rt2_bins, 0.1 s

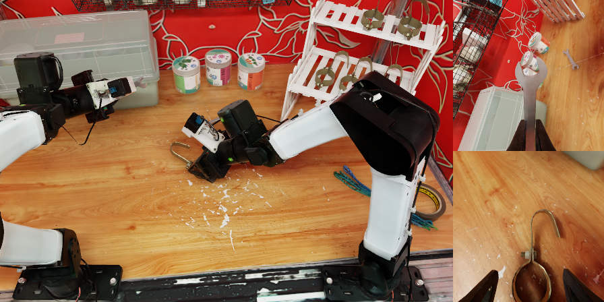R 286 56 51, 33 69 -65, 90 -44 0, 69. L 354 224 213, 74 -59 -32, -56 -28 -78, 10. Camera -254 -4 708, 65 -1 -76, 0 -100 1

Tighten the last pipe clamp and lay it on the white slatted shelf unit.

0 128 128 125 128 128 128 60 128 128 128 128 128 128 255
